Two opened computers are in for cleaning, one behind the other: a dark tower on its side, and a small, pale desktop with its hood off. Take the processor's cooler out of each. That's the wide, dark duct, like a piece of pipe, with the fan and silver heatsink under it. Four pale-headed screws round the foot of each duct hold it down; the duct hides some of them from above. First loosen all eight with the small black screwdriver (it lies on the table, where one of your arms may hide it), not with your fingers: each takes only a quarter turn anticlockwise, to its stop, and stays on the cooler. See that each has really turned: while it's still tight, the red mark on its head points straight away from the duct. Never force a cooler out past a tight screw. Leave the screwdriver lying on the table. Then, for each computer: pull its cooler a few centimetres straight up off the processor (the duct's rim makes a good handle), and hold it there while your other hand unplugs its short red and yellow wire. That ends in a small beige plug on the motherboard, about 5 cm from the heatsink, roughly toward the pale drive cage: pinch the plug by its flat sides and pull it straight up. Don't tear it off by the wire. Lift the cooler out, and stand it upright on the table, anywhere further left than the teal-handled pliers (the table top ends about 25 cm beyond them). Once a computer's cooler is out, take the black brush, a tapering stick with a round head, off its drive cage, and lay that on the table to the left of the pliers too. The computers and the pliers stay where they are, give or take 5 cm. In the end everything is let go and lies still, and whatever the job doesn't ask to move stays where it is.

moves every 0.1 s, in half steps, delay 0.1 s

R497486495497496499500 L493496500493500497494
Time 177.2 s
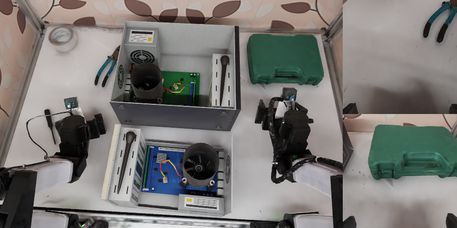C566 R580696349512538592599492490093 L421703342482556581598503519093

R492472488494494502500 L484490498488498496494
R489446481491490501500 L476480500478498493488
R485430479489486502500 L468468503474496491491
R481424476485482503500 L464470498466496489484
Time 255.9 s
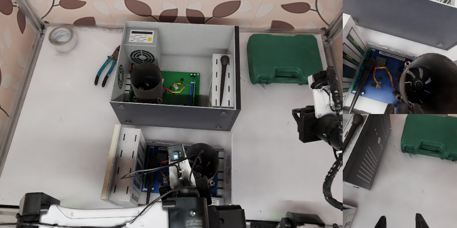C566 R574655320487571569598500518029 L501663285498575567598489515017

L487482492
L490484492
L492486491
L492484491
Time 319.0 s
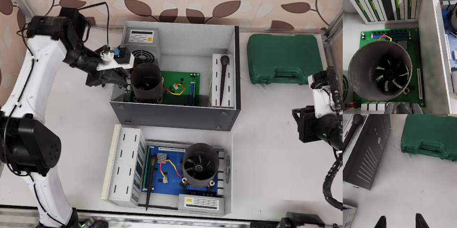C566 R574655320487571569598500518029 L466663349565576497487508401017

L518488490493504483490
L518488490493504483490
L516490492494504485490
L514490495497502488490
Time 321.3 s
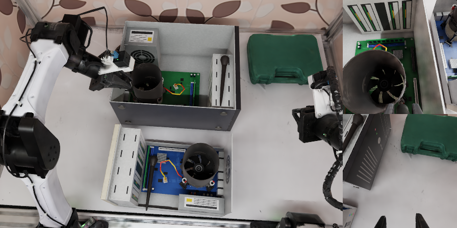C566 R574655320487571569598500518029 L468665347572569494486507401017

L501516502
L501514502
L501514502
L499514506498476501490
L498514508494450499490
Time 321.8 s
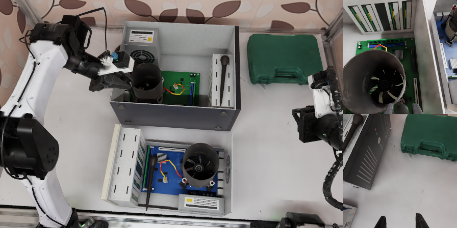C566 R574655320487571569598500518029 L468665346572569496488507401017

L497514514493430497490
L495512521486420497490
L491512526483414497490
L489512527482410498490
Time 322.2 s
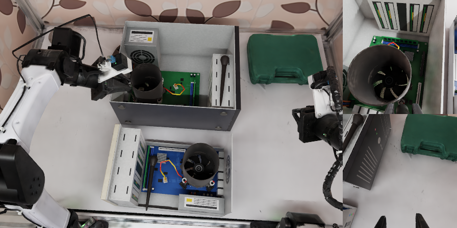C566 R574655320487571569598500518029 L468665347573566520519508402017

L486512522480406499490
L483512521480404499490
L480512516477402499490
L476512511477400499490
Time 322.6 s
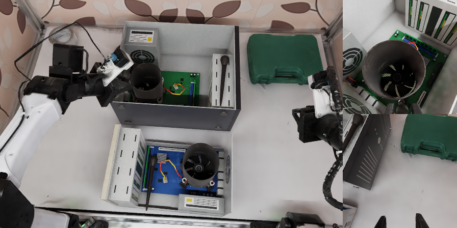C566 R574655320487571569598500518029 L468665348561566544556503417017

L474512508477400499490
L472514502476398497490
L472516497478398496490
L472516490478398496490
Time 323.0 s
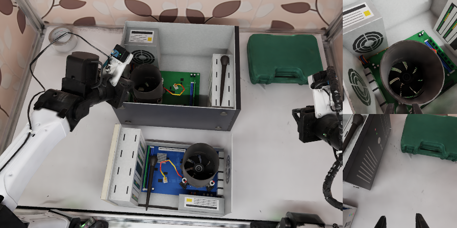C566 R574655320487571569598500518029 L467665350539569560585497448017

L473516485477400494490
L476514482478402493490
L480514482479402490490
L486516483482404491490
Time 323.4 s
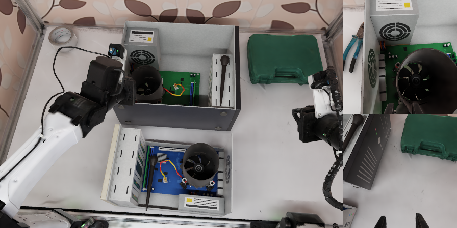C566 R574655320487571569598500518029 L465665349511573568599493491017

L490514482484418491490
L495510482487432492490
L498504482488452493490
L500498486491466494490
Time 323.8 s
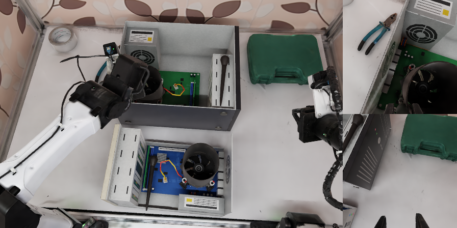C566 R574655320487571569598500518029 L463665349489575565596491526017

L503490486492478496490
L504480488495484496490
L500474490502486499490
L496474491508486502490
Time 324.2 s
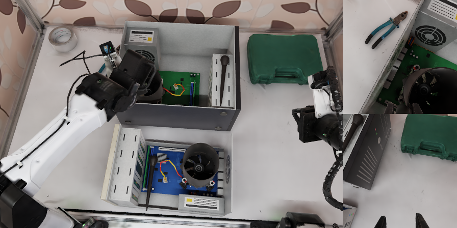C566 R574655320487571569598500518029 L463663348487578561593489534017

L489480498509486503490
L483476507511486505490
L481476511512488507490
L483474511512490507490
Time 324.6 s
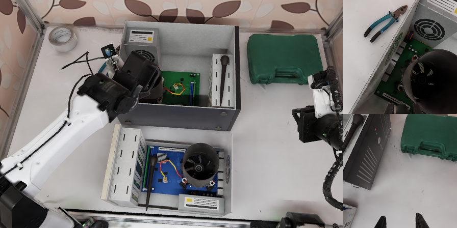C566 R574655320487571569598500518029 L464664346486579560593489536017

L485474513512490507490
L485472513513490505490
L486474512512492507490
L490482510509494506490
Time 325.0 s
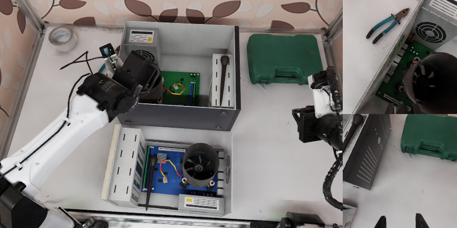C566 R574655320487571569598500518029 L463662347484577561592489538017

L493488507507496503490
L497494502
hold
hold
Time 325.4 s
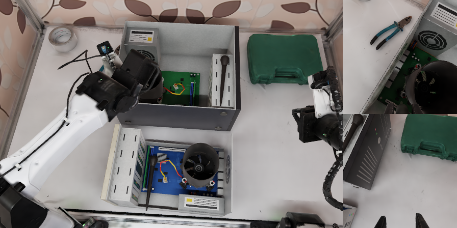C566 R574655320487571569598500518029 L462661347481575563591490540017

hold
hold
L502458499499512503490
L499416496497524507490
L498378494497536509490
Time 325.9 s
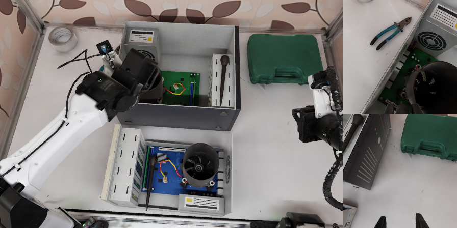C566 R574655320487571569598500518029 L462656348482574565592490537017

L495368486492544513490
L483394478485542517490
L474422476479538519490
L439484481468518517490
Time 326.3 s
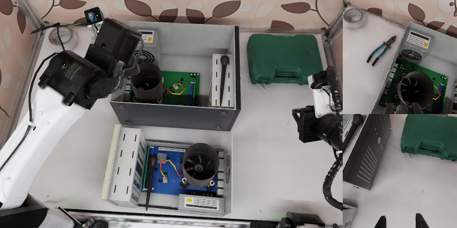C566 R574655320487571569598500518029 L462629348493570572597489520017

L407530488459502514490
L371566488451484507490
L360572489451474499490
L368580488452472494490
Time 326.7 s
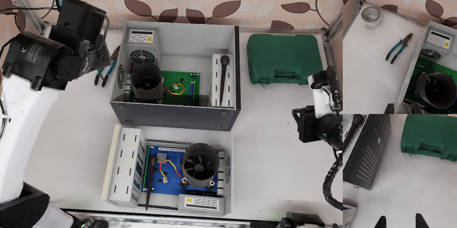C566 R574655320487571569598500518029 L441632348483580558595497531017

L381584489453472488490
L422614485448480480490
L456640482443488473490
L489668476439494467490
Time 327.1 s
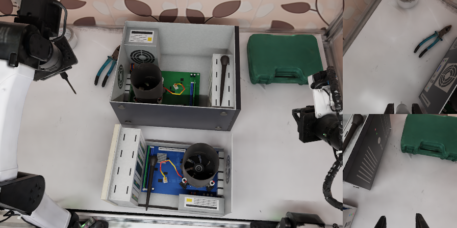C566 R574655320487571569598500518029 L423645347479591536588501548017

L506680477436496463490
L513672479440496461490
L516660484446496459490
L517644486449494457490
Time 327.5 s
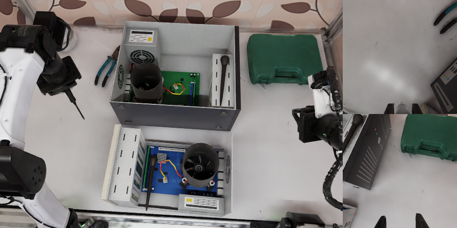C566 R574655320487571569598500518029 L421671344492600506585504552017

L517634486452494458490
L517614486457494462490
L516598482462496465490
L517582479469498473490
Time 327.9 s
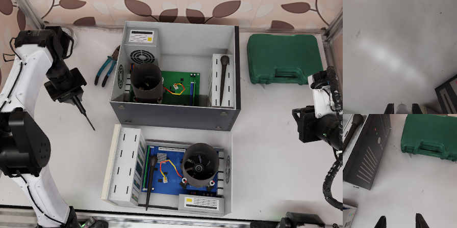C566 R574655320487571569598500518029 L422690344507599485583503555017

L515574480476498475490
L513568479482498481490
L510566479483498482490
L508564480485498486490
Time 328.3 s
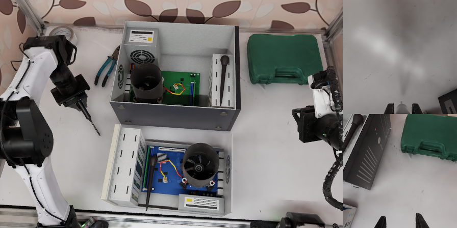C566 R574655320487571569598500518029 L423700344512597480583502555017

L508564483485500486490
L508566483487500487490
L504574485485500488490
L503566486487500492490
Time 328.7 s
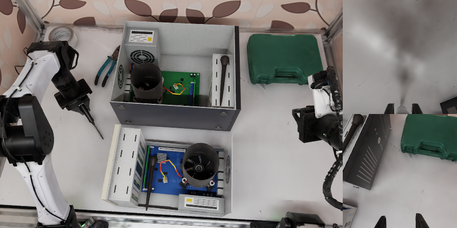C566 R574655320487571569598500518029 L424704343516596476583500556017

L500554490490500492490
L499540491494500495490
L499532491494500495490
L499532491494500495490
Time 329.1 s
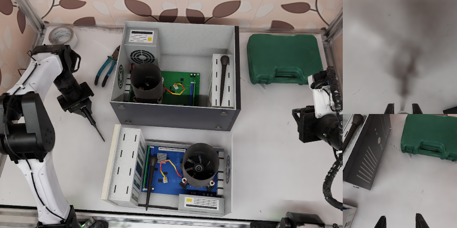C566 R574655320487571569598500518029 L424707342517595475583500556017

L499532491494500495490
L499528491492500496490
L498520494493500497490
L498510497
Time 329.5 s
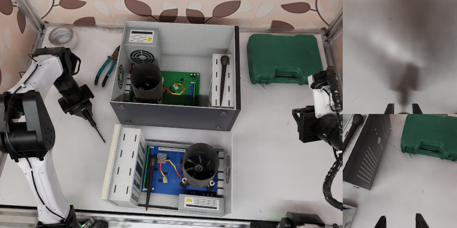C566 R574655320487571569598500518029 L424711341519594472583500556017

hold
hold
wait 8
L500496500501500502517
L500496500501500502517
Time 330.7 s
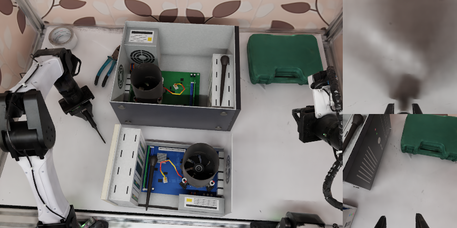C566 R574655320487571569598500518029 L424712342519594472583500556018

L501496497500500500515
L506494491
L507494488
L507492488
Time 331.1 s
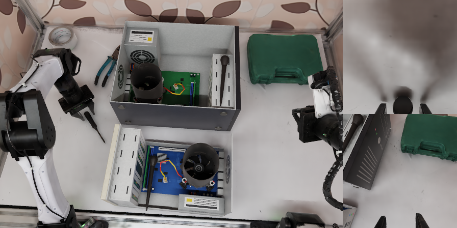C566 R574655320487571569598500518029 L423712343517595474583500555032

R465504524497494499500 L505452489499500498500
R430508550494488499500 L506410491503502501500
R399508576494484499500 L503366498526514509500
R396504593496488498500 L501330509552528516500
R399498597499492498495 L500310510572538524500
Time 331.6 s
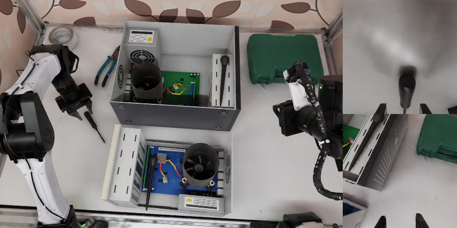C566 R559660328479576561595501531029 L423700342514597480585498553032

R400490595504492499495 L502316506581546530500
R397484597506492501495 L503334515583550533500
R394492596503490501500 L504344527585550536500
R391498596500488500500 L527364547583546533500
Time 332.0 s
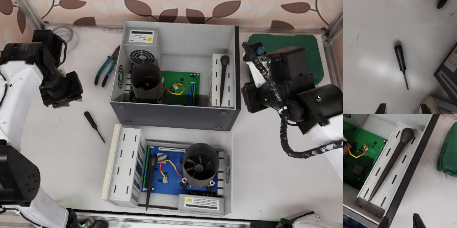C566 R540661342475578557592501539023 L424672340501599516595494530032

R390500591499488498500 L549382558580544528500
R388502588499486498500 L592416578570538520495
R387506586496486498500 L620442590562532513495
R393520578493488497495 L644462601558526507492
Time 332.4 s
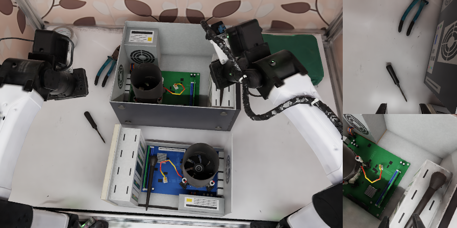C566 R521661359469578554588501548023 L437660345498589545600500506028

R399532571493490497495 L651474605554520502495
R417542552492494496500 L631498600545510498500
R430542540492498496500 L611512589538504496500
R452534525493502497500 L577516571533498495500
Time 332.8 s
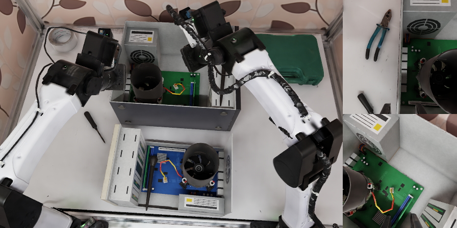C566 R505666371467579552585501553019 L459664355502582557600503492024

R468526517495504496500 L559516559529494493500
R486520507495504496500 L536498546523494491500
R494514502496504498500 L526482538522494490500
R499512498 L519472531520496491500
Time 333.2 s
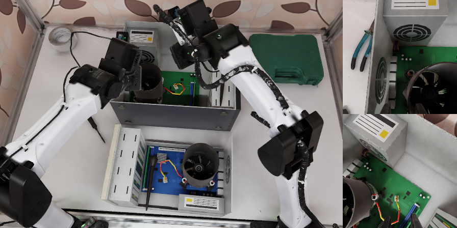C566 R501668373467579551585502553019 L464669360501579561600504493024

R499512498 L515472526519496492500
R499514498 L515476521515496494500
R499514498 L514476520514498493500
R499512498 L514478517513498494500
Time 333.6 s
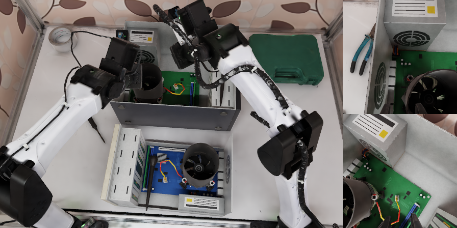C566 R501668373467579551585502552019 L465668361501577564600503494024

R497512499 L510482515509500496500
R497508499 L507488507505500497500
R498504501 L503492505
L502496503
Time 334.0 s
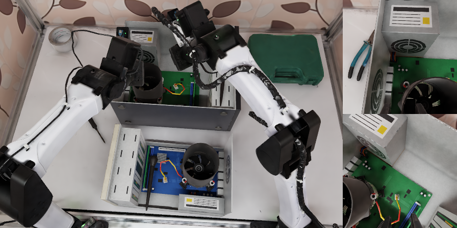C566 R501670372468581550586502551019 L466666363503575566600501495024

R501492502 L501496502
R500494500 L501496502
L501496502
R500496500 L501496502
hold
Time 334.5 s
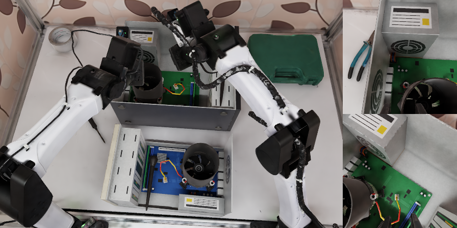C566 R501670373468581550586502551019 L466666363503574567600501495024

hold
hold
L499504498
L499504498
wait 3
L499518498
L500534500
L500548500
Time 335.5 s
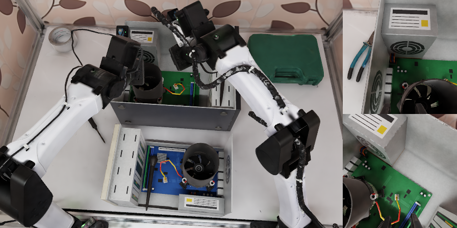C566 R501670373468581550586502551019 L466666363503574567600501495024

L499558498
L500554500
L502548503
L502530503
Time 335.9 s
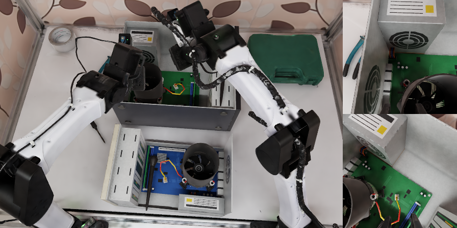C566 R501670373468581550586502551019 L466674362503576565600501494024

L502518503
L501510502
L501508502
L499510498
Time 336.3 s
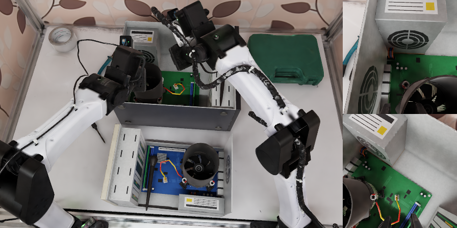C566 R501670373468580550586502551019 L466675363503575566600501494024

L499512498
L499510498501500502476
L499506498501500502476
L499502498501500502488
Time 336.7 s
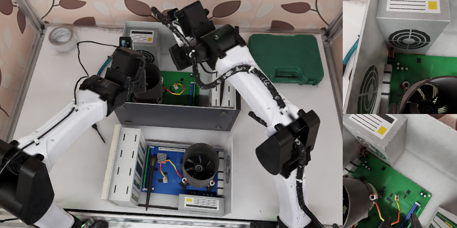C566 R501670373468580550586502551019 L465676363501574567600500498011

L502504499499506503489
L503504498501508504490
L504494499501508504490
L506486498501510504490
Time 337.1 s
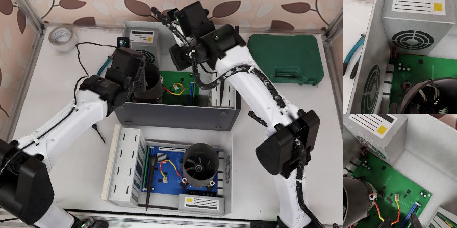C566 R501670373468581550586502551019 L465676363501574567600499499010

L504478499501510504490
L506468501501510504490
L506460501501510504490
L507452500501510504490
L508444502502510503490
L507434503504510502491
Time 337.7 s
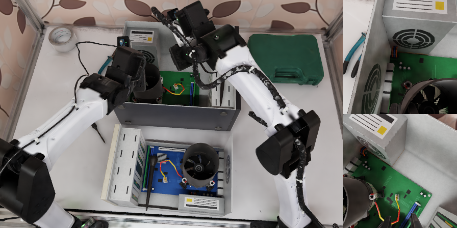C566 R501670373468580550586502551019 L465676363501576565600500499009

L506438505506508501491
L506440505507506500491
L505446507509504499491
L502452506509502496491
